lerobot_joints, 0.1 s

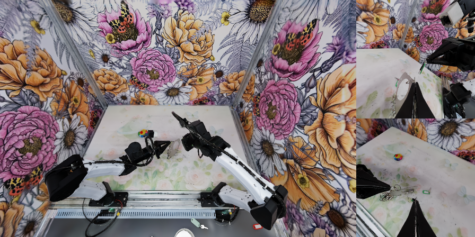R joints 38 62 62 -44 2 2, 249 -116 242, 59 42 -69, 58 -82 0, 2. L joints -49 81 26 54 12 -25, 240 -23 208, 49 -87 -2, -78 -45 43, 2. Camera -149 -83 875, 65 1 -76, 0 -100 0
{"right_j1.pos": 37.7, "right_j2.pos": 62.2, "right_j3.pos": 61.9, "right_j4.pos": -44.3, "right_j5.pos": 1.5, "right_j6.pos": 1.7, "right_grip.pos": 2, "left_j1.pos": -48.6, "left_j2.pos": 80.5, "left_j3.pos": 25.7, "left_j4.pos": 53.9, "left_j5.pos": 11.9, "left_j6.pos": -25.3, "left_grip.pos": 2}

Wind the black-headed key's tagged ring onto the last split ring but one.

{"right_j1.pos": 42.8, "right_j2.pos": 64.6, "right_j3.pos": 64.9, "right_j4.pos": -47.3, "right_j5.pos": 8.4, "right_j6.pos": 9.1, "right_grip.pos": 0, "left_j1.pos": -48.6, "left_j2.pos": 80.5, "left_j3.pos": 25.7, "left_j4.pos": 53.9, "left_j5.pos": 11.9, "left_j6.pos": -25.3, "left_grip.pos": 0}
